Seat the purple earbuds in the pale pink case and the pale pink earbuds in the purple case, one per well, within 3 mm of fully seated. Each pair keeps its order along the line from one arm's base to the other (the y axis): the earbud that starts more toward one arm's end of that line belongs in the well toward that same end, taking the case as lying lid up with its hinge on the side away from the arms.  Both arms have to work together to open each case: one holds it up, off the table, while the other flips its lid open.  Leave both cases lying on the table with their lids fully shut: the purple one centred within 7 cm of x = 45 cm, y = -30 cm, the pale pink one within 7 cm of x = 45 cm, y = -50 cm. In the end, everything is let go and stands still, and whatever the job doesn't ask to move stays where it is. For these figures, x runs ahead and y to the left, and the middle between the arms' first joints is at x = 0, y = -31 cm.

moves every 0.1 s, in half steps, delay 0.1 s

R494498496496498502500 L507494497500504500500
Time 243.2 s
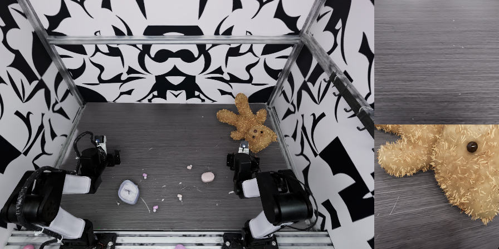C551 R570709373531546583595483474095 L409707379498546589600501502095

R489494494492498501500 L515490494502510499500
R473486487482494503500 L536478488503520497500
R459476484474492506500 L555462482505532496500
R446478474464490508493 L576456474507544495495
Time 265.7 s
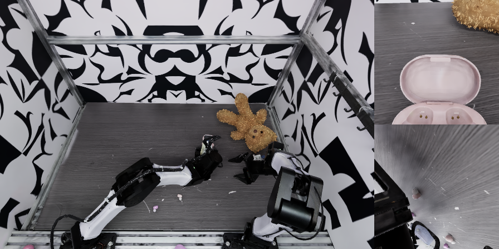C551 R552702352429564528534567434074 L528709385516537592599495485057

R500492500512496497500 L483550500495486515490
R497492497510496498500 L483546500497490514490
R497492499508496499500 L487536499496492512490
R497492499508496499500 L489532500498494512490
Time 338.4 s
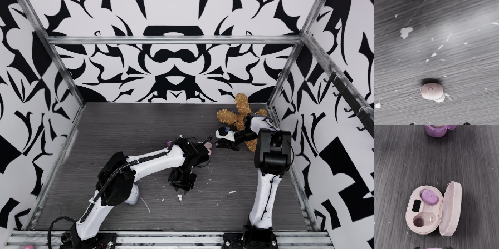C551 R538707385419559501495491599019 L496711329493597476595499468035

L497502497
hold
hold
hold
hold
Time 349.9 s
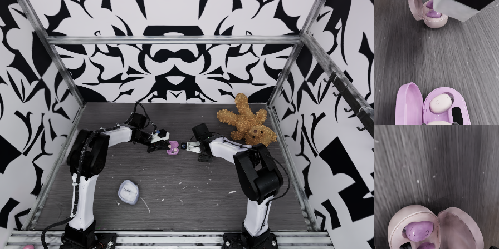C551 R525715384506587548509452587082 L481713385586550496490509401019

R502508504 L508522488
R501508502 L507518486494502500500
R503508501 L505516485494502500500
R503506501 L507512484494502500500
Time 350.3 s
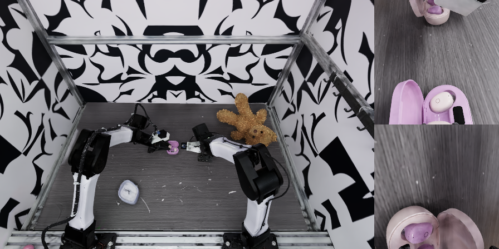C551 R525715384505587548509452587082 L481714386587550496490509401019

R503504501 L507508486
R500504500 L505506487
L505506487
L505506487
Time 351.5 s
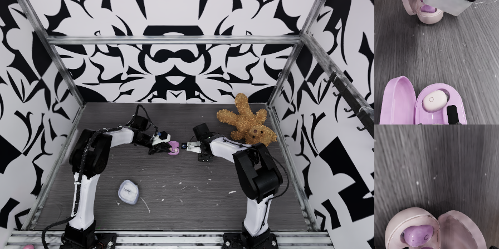C551 R526716385505588548508452587082 L482716384586550494490506401027

L500496504
L500496504
L502496504
L502496504
L500496504
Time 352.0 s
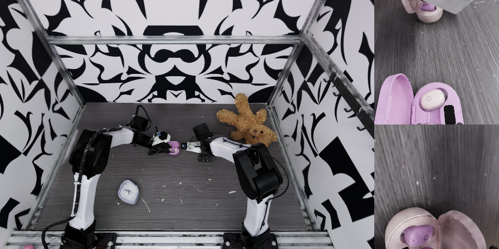C551 R526716385505588548508452587082 L482716384586550494490505401026

L501496502
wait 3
R502500499500500500494
R502500499500500500494
R500500500500500500488
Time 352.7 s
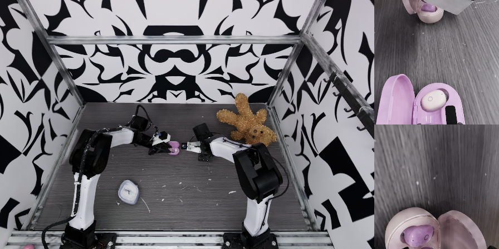C551 R526716385505588548508452587078 L482716384586550494490506401026

R499500498500500500491
R498502496500500500488
R500502494500500500493
R500506489500500500489
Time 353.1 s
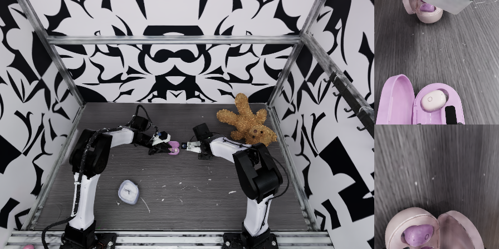C551 R526716385505588548508452587063 L482716384586550494490506401026

R498504490500500500492
R496500491501500502489
R493496492503500501493
R492496490503498503489
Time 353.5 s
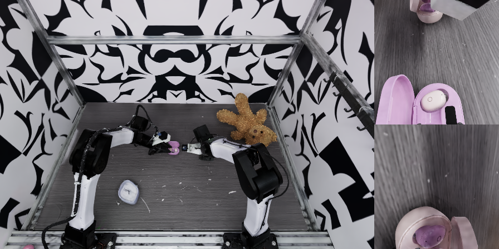C551 R526717383505588547508453588049 L482716384586550494490506401026

R493496488503498501492
R493496483501498502488
R493496483499500503492
R495494483499500503490
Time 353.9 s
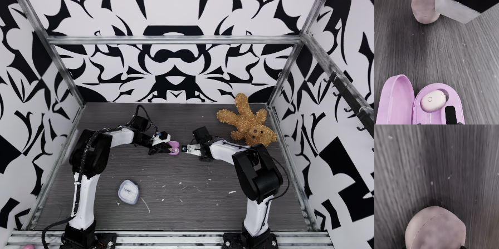C551 R526718383505587549508451587037 L482716384586550494490506401026

R494494481498500501492
R495496483498498501491
R496498484496498502493
R498498490496498502494
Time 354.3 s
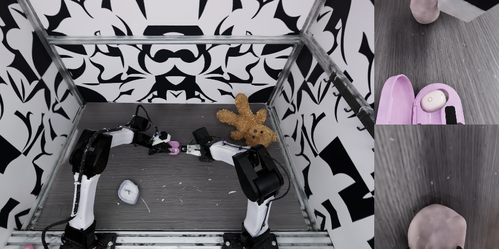C551 R526717382505587550508450586032 L482716384586550494490506401026

R500498496496498500494
R502498499496498500504
R503498503
R500496504
R500498504
R499494503496498502509 L496498500
R500492500496498502514 L491496499
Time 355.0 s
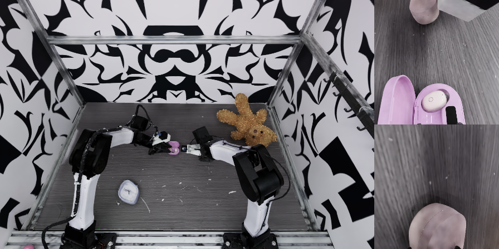C551 R526717382505587549508450586030 L482716384586550494490506401026

R500478494498498501511 L481488497
R497464488498500501505 L472482494
R491444482500498500517 L459470491
R481424480503498501518 L445462492498498501500
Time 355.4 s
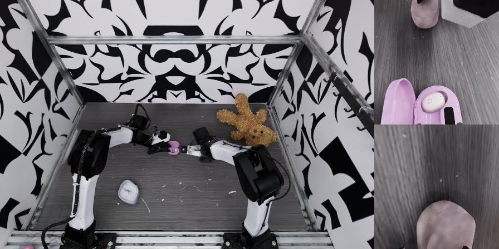C551 R526717380505589546507454588045 L481713383586550495490507401026

R457418485505498502524 L428460499497492499500
R437426489505496502514 L420460505497488499500
R449448493503498501507 L438476501495490498500
R446466496500498500507 L437488509493488499500
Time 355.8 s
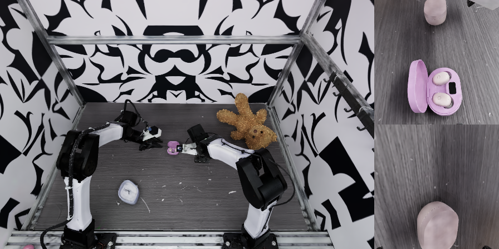C551 R519709378502588548505452588072 L471706386586551501496509401026

R441480503498498496507 L434494514492486497500
R429486507 L428496519492484497500
R418492505497496497500 L425492524494484496500
R424494503497496497500 L433490521497486497500
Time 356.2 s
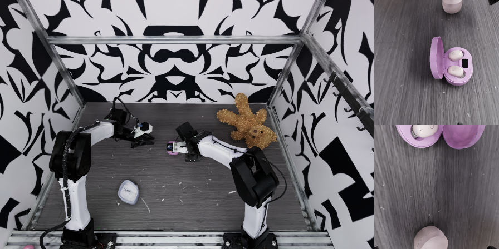C551 R507706379500588547501453588079 L460704390585551508505508400026

R431492505 L447488517498488496500
R453492502498500496500 L465486514500494496500
R461492501498500496505 L477486512500496496500
R468492502498500496505 L482488509
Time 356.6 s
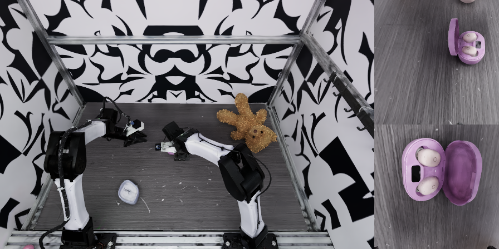C551 R496706379499589546498454589080 L452704392585552514512507401026

R467492505 L484488509500498496500
R468492502498500496500 L484488509
R474494500 L484490509
R481492501 L488490507500498496500
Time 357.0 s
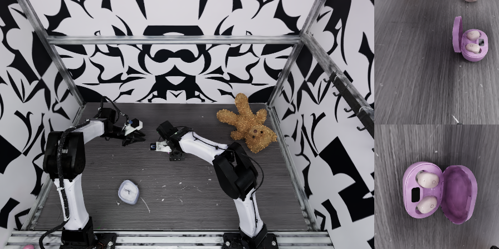C551 R490706380499589545497455589083 L450703393584552515513507401026

R483494500 L490490506
R484492502501500497500 L493492505
R481492501 L493492505
R481492501 L493494505
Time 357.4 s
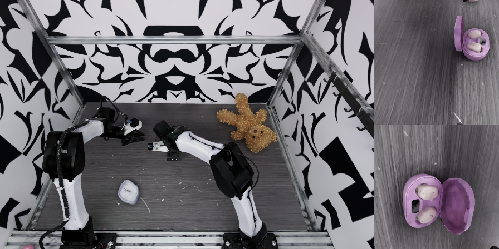C551 R488706380499589545496455589083 L450703393584552515514507401026

R487492501 L493494505
R492492501 L495494504
R498492501 L499492503
R499492503 L503494501
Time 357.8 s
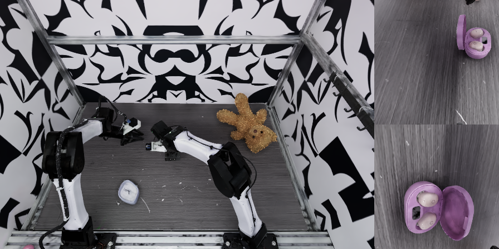C551 R486706380499589545496455589083 L449703394584551516515507401026

R497492503 L504498498
R497492503 L503502497
R498494501 L501504497
L501506497
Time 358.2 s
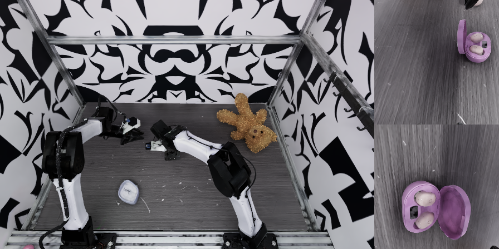C551 R486705381499589545496455589083 L449701394585550516514507401026

L501506497
L500506500
L500504500
L500504500
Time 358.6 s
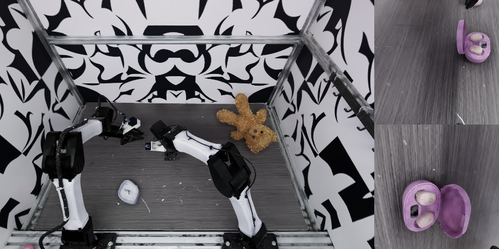C551 R486705380500589546496455589083 L449701394585550516514507401026

L500504500
R497504503500502500500 L500504500
R498510505501506502500 L500504500
R496524512503512503500 L500504500
R498534516505516502500 L500504500
R496540523506518504500 L500504500
R495540526507516506500 L500504500
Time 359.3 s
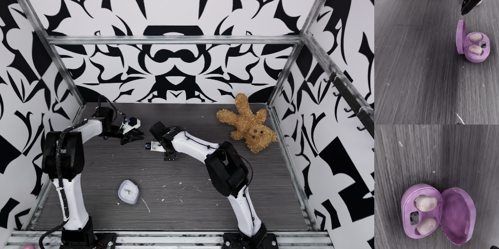C551 R486709381503589546501454589083 L449701394585550516514507401026

R496530528507512506500 L500504500
R499522529507508506500 L500504500
R502514525506506504500
R500510522506504504500
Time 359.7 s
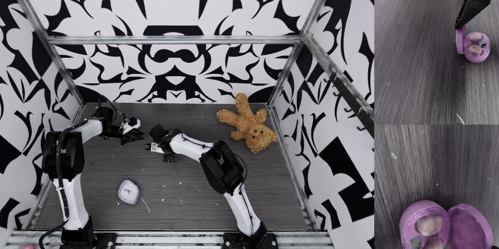C551 R485715383505589546505454588083 L449701394585550516514507401026

R503504518503504503500
R504500516
R503500514
R503498514
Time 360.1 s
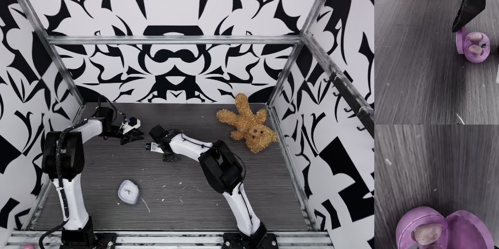C551 R485716384504588547506453588083 L449701394585550516514507401026

R505500511
R505500511503502503492
R501500508503500501492
R499500503503500501488
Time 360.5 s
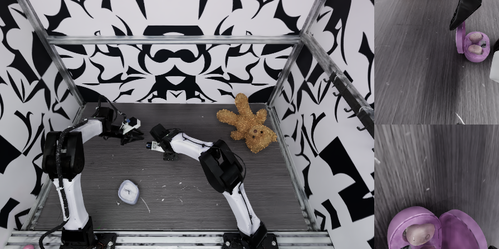C551 R485715386504588548507452587078 L449702394585550516514507401026

R499504498500498500492
R500506494500498500488
R500506489499498498492
R500510485497498499489
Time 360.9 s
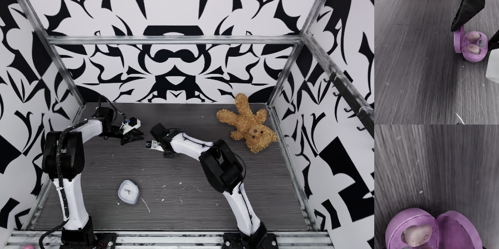C551 R485715386503587549508451587063 L449702394585550516514507401026

R501508482497498499493
R501508480497498499489
R498504479497498499492
R494500479498498501489
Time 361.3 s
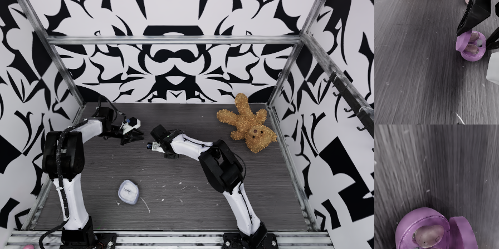C551 R486717386504587549508451587049 L449702394585550516514507401026

R495502476498498501492
R496502474498498501488
R497500471496498500492
R497496471496498500491
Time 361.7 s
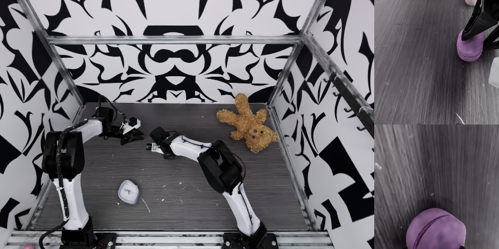C551 R485718385505586550508450586036 L449702394585550516514507401026

R497496471494496500493
R499496470494496500492
R499496470492496501493
R499496470492496501493
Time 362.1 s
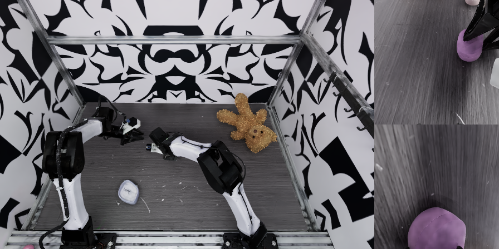C551 R485717385505586551508449585032 L449702394585550516514507401026

R499498470492496501494
R498494468492496501508 L500496500500500500514
R497490467492496501500 L500492500500500500514
R497480467491496499514 L500486500500500500533
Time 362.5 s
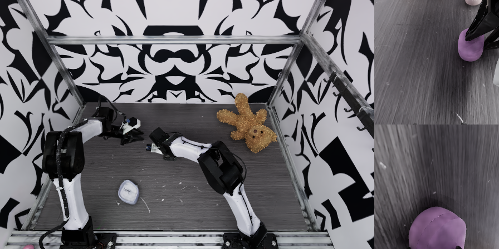C551 R485717384505586551508449586031 L449702394585550516514507401035

R498468468494496500509 L500478500500500500526
R499448466496498502520 L500476500500500500529
R496432469499498503514 L500474500500500500516
R497434476500500504509 L501476497500500500508
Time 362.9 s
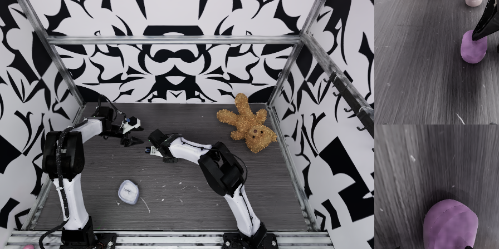C551 R485716380505588548506452587051 L449701394585550515514507401075

R498440479502500504517 L501478497
R498444486502500504517 L499480498
R495444489502500504509 L499480498
R494442491 L500480500
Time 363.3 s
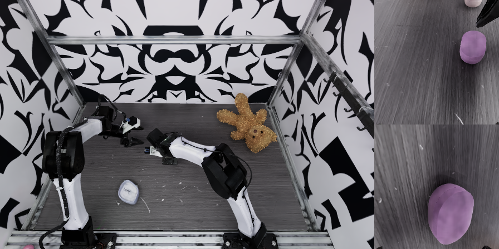C551 R485711376506588547506453588072 L449701394585550515514506401079

R491442495504500505500 L500480500
R491450495504500505500 L500480500
R492450497505500507507 L500482500
R495450498505500507507 L500484500
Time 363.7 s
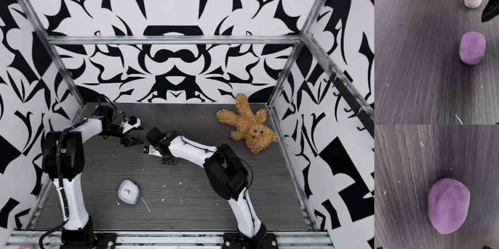C551 R485708375506589546506454588074 L449700394585550515514505401079

R493446499505500507500 L500484500
R494448500505500507500 L501486502
R492454501505500507500 L501492502
R494460500504500505500
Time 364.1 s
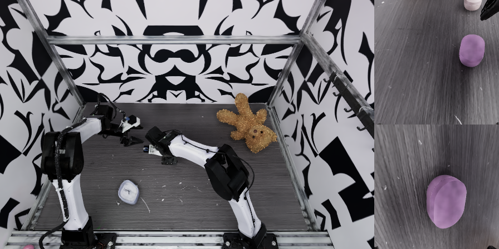C551 R485706375506589546506454588079 L449698394585550515514507401079

R494462500504498505500
R492462501507498506500
R492464501507498506500
R492466501504498505500
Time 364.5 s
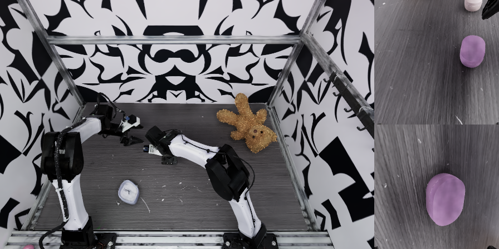C551 R485705375506588546506453588079 L449698394585550516514507401079

R494478502
R499492503
hold
R504506498
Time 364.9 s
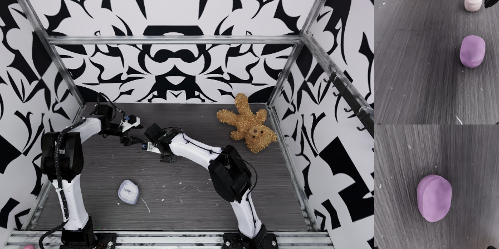C551 R484701375503587548507452587079 L449698394585550516514507401079

R502504499
R502504499
hold
hold
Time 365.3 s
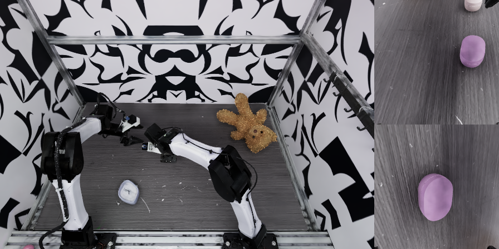C551 R484701375504588548507452587079 L449698394585550516514507401079

hold
hold
hold
hold
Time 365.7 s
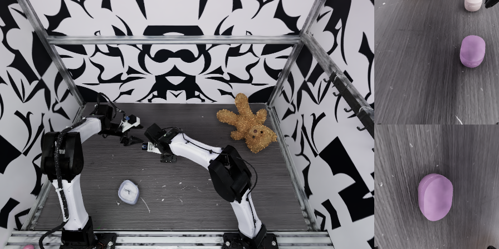C551 R484701375504588548506452587079 L449698394585550516514507401079

hold
hold
hold
hold
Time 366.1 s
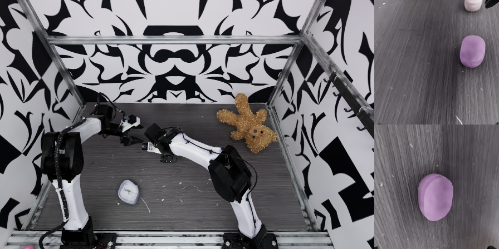C551 R484701375504588548506452587079 L449698394585550516514507401079

done
